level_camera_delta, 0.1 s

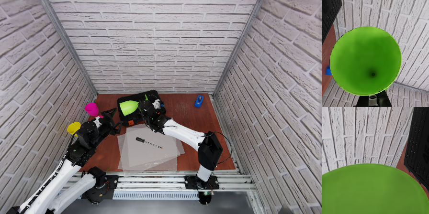R -115 587 511, -39 27 88, 10 96 -25, 15. L -233 571 393, 39 17 91, -13 -96 24, 94. Camera 891, 1 78 63, 100 -1 0

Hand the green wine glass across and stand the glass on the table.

R500500500500500500485 L512516532502492494501
